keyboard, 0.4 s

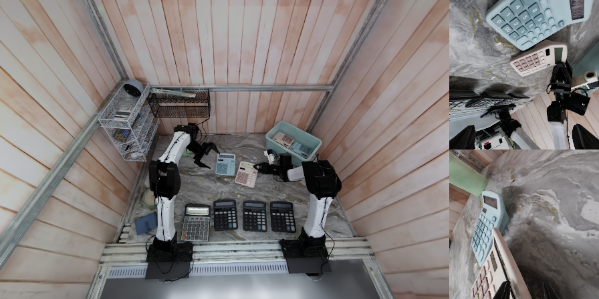R 198 856 562, -80 40 45, 58 71 40, 26. L -59 723 519, 68 73 -9, 53 -40 75, 86. Camera 893, 0 78 63, 100 0 0

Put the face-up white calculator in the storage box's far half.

R> a2 r17 s1 k1 x20
